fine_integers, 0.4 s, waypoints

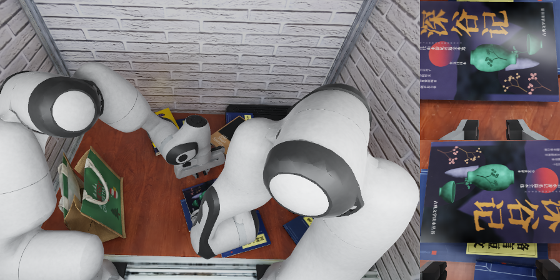R 216 -86 58, 14 8 -99, 39 -92 -2, 77. L 379 -20 66, -10 -5 -99, -39 92 -1, 24. Camera -115 -40 891, 63 -1 -78, 1 -100 3
21563,-8563,5767,-30234,-6104,-2318,7730,37877,-1993,6560,6053,-29762,412,2432

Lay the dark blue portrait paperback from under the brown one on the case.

21362,-9106,5211,-30328,-6239,-2388,7800,37939,-1885,6555,6059,-29780,325,2513
